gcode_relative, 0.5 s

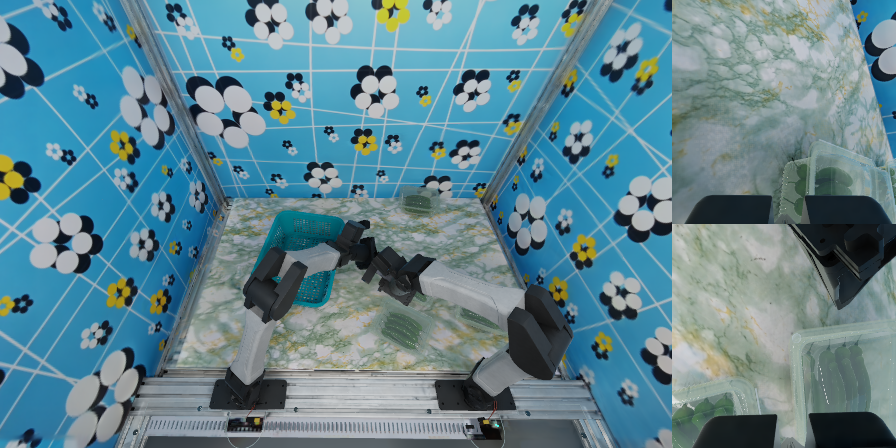R 251 -149 79, 35 -3 -93, 78 -55 31, 0. L 368 -88 53, 29 -75 -59, -29 -66 69, 0. Camera -123 60 875, 64 1 -77, 0 -100 -1

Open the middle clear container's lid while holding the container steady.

T1 G91 G1 X-0.4 Y-0.1 Z-0.9 A-0.2 B0.1 C0.0 S0.0
T2 G91 G1 X2.3 Y-2.6 Z-3.4 A-1.0 B0.2 C-1.9 S0.0
